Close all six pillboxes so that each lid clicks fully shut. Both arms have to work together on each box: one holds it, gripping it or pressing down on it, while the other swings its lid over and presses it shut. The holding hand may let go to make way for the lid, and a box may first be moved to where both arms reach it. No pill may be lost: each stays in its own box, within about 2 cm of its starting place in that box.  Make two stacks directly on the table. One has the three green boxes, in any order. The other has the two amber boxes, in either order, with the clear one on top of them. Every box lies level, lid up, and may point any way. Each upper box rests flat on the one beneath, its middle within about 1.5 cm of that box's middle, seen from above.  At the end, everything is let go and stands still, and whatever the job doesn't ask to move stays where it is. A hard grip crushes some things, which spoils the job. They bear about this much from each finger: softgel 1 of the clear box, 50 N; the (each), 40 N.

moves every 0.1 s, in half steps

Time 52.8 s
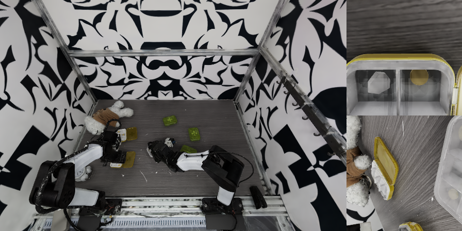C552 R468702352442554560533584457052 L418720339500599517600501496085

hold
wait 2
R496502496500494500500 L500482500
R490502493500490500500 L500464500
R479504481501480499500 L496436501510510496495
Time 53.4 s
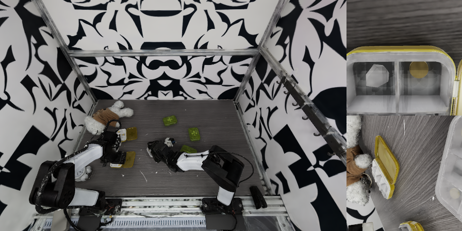C552 R467701352441554560534584458052 L418719338500599515600500495084

R470506471503470497500 L493408510521520491495
R459508459504460496500 L487416512539538483493
R452510452506454494500 L483436511547550477493
R446514449506450494500 L484466507552564473493
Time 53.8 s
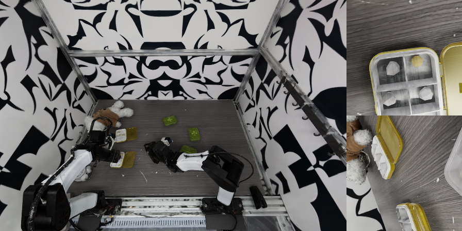C552 R462700348432552551540585467052 L415708339512594532598494481074

R448520448506448494500 L493482507556572472493
R449526446504448493500 L500480517563578470493
R450526445504448493500 L504474524573582469493
R452524446504450493500 L506470527574580471493
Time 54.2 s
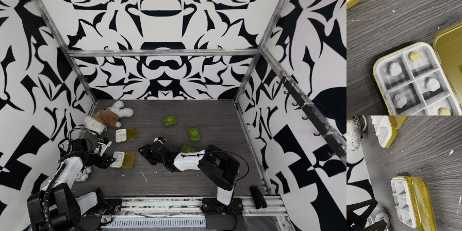C552 R455701342423552538548586480052 L410709339537581545587487452065

R456524448504452493500 L509472524573578472493
R466526452503458492500 L514470520566566476493
R474530458500464492500 L511464520561556480493
R485532464499474490500 L508458520550540486493
